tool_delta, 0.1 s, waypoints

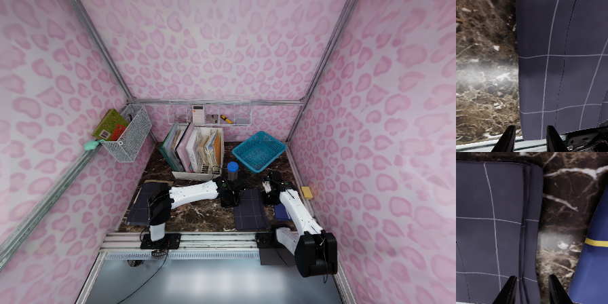R 212 801 301, -13 98 13, 99 12 9, 31. L 27 794 281, 24 97 1, 96 -24 10, 30. Camera 884, -1 76 64, 100 1 0

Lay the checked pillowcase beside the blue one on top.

R489499501502494500501 L497498509505499501501
